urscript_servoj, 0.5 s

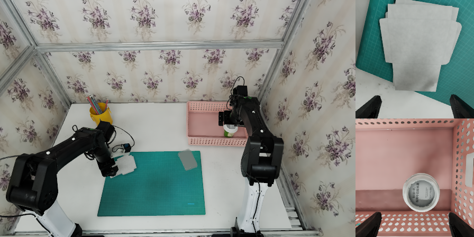R joints -5 120 107 -56 0 0, 486 -339 124, 36 -2 -93, -8 -100 -1, 87. L joints -14 101 69 -56 0 48, 307 230 54, 3 -1 -100, -88 -48 -2, 87. Camera -115 -77 881, 64 0 -76, -1 -100 0
servoj([-0.0939, 2.1001, 1.8633, -0.9826, 0.0038, 0.0005]) # right
rq_move(0) # right
servoj([-0.2426, 1.7671, 1.2008, -0.9756, 0.0046, 0.8424]) # left
rq_move(0) # left

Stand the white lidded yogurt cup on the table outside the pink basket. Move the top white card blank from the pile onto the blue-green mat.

servoj([-0.2456, 1.7886, 1.2033, -0.9955, 0.0051, 0.8606]) # left
